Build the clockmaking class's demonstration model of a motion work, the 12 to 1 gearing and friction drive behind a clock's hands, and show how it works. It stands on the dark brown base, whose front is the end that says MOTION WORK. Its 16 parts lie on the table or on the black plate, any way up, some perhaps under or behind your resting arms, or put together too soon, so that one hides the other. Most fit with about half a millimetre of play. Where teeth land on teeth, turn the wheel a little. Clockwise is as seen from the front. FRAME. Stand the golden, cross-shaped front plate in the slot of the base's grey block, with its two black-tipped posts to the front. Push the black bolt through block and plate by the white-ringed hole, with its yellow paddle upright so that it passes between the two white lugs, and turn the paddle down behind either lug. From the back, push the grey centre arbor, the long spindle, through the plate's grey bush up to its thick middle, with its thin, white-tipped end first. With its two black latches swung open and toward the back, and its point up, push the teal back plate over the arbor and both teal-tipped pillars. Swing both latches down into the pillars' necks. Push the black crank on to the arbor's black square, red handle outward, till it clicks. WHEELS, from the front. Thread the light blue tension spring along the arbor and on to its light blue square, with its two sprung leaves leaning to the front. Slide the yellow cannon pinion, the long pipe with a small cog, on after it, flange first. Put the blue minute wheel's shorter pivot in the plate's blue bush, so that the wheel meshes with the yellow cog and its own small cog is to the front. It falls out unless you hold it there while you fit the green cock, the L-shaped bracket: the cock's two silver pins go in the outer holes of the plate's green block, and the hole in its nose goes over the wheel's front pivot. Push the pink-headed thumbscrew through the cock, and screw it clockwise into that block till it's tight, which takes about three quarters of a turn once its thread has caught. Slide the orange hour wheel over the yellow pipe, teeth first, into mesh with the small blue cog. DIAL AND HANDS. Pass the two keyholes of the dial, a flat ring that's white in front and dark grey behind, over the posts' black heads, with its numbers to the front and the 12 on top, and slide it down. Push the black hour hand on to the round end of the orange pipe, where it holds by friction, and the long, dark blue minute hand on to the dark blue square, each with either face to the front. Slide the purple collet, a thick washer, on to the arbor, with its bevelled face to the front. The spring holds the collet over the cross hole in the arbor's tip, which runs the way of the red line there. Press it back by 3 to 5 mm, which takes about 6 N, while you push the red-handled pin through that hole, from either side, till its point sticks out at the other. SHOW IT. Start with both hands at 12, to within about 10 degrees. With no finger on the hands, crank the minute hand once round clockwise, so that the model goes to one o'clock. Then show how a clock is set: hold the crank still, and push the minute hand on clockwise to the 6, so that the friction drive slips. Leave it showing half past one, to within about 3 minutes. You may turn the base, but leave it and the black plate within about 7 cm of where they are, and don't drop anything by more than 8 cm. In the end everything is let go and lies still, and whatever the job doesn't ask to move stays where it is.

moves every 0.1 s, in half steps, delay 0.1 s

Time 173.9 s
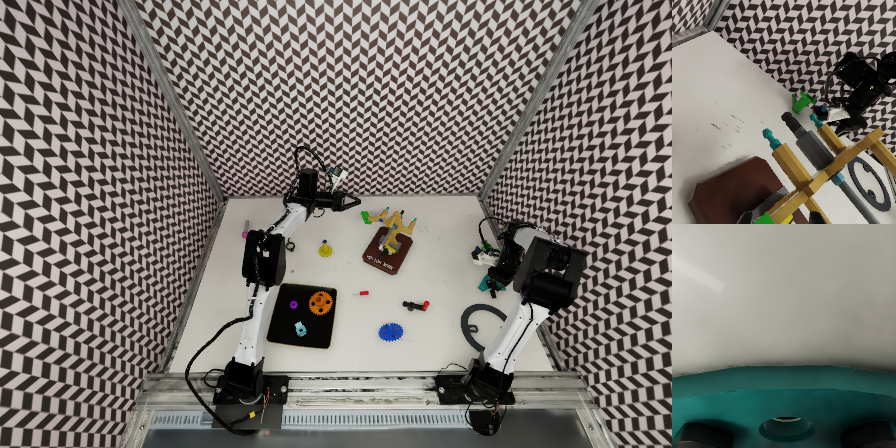C551 R638716358514597478580502560037 L517672414599514506514436424024

hold
R500498500
R498496500
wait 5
R498498500500500500463
R500498500500500500463
R500498500500502500480
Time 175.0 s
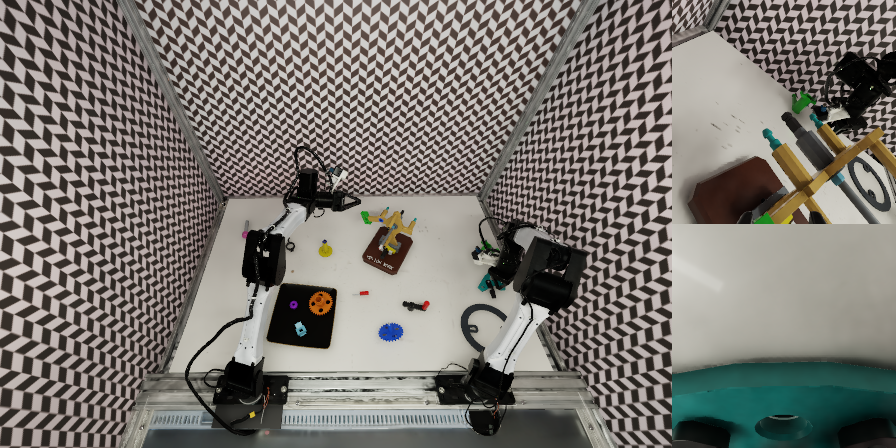C551 R638716358514597478580502560021 L517672414599514506514436424024

R500498500500502500480
R498498500500500500480
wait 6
R500482500 L515486479492500505500
R500466502 L529470458485500509500
R500452502 L544456437479500512500
R502454506 L534462447483500509500
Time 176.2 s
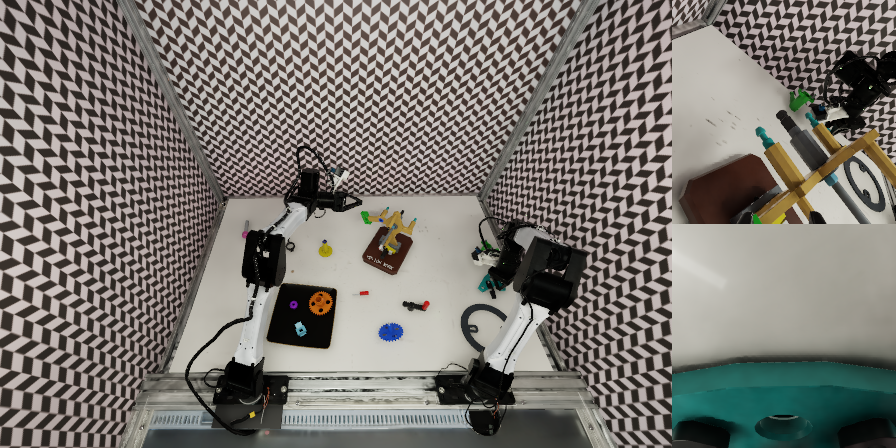C551 R638715357513596476580505560021 L520669410598517505515433427024

R483446517510502497490 L528470444481500511500
R462438527516504497490 L522486442475496516500
R447428538520506499490 L521494434467496518500
R457440537520506499490 L515496451475496516500
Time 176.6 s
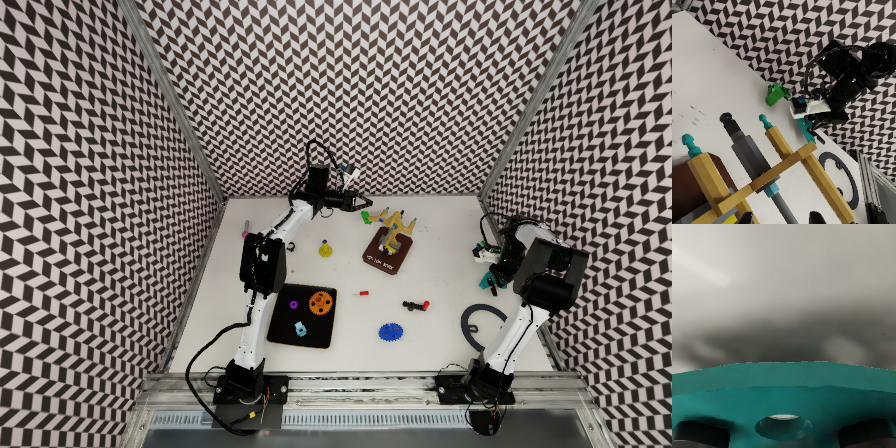C551 R636710357514596477580503560021 L525662401598521503517430431024

R447448538522508500490 L518490443477498516500
R438456532522512502490 L516494437475496518500
R420452538524512504490 L513492425473496520500
R430460533523510506490 L510492437477496516500
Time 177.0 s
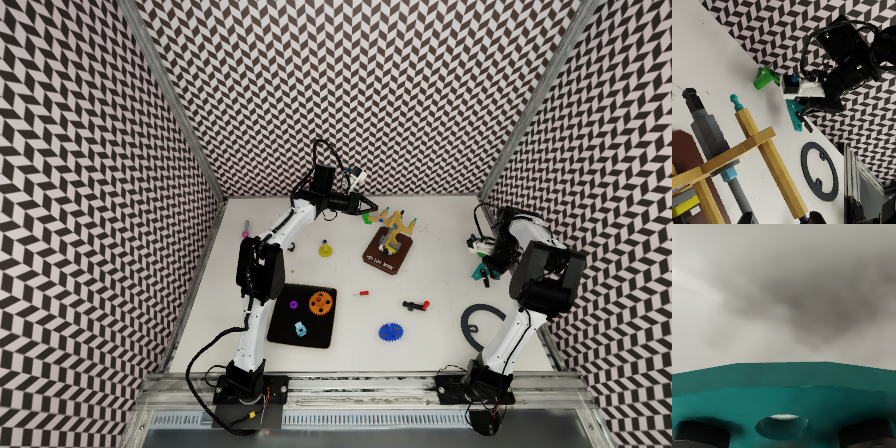C551 R628703362515598484581497558021 L528658392596528501522425437024

R428460529523510508490 L505492435479498516500
R426462525523512510490 L501498434477498518500
R414458528525514510490 L502504422473498522500
R425464523523510510490 L501504436477498520500
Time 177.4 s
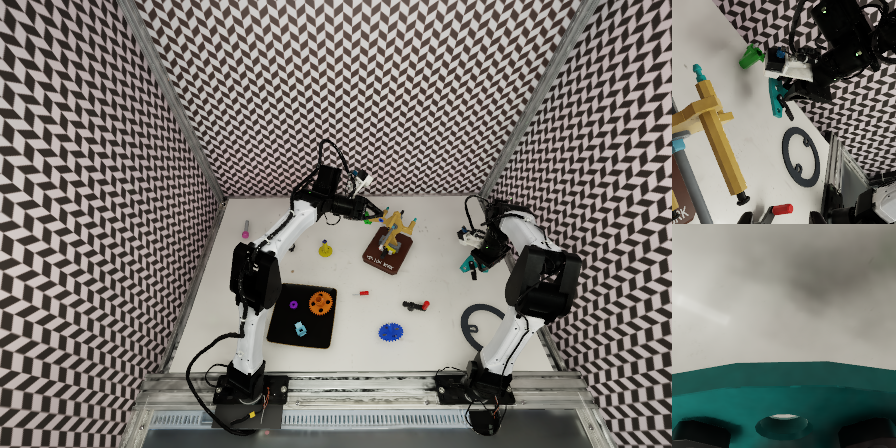C551 R616697366512599494583493555021 L530654380594535498527422444024

R425464517521512513490 L499504430479498520500
R423466511521512515490 L493506426479498522500
R411462512521512515490 L490506416476498524500
R423466513519510515490 L491506432479498520500
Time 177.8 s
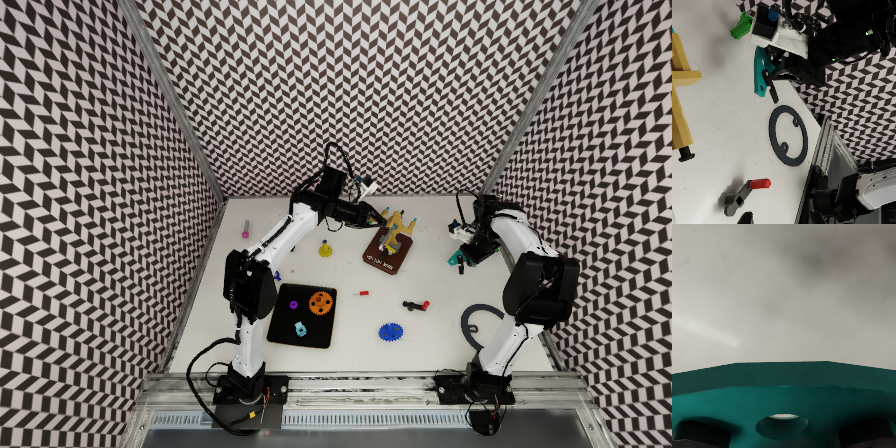C551 R605692367508600501585493551021 L531651369591542494533421449024

R423464511519512517490 L502514444483498517500
R422464507519512519490 L509528457483496515500
R408460504522512521490 L517538459483496517500
R420464506519508517490 L516534467487496513500
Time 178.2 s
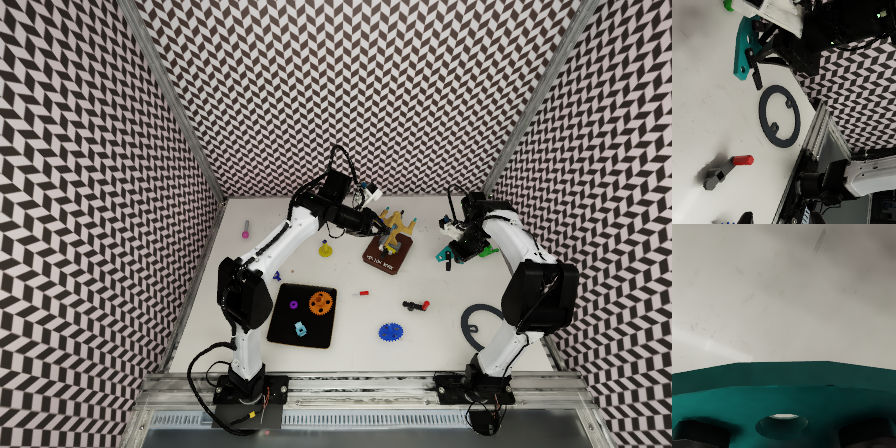C551 R594688367503600507587494548021 L532651361588546491537420453024

R422462502517510519490 L507522481491496509500
R422464500518512521490 L498512494494496506500
R409460494518512525490 L496506500
R423464495516508523490 L496506500
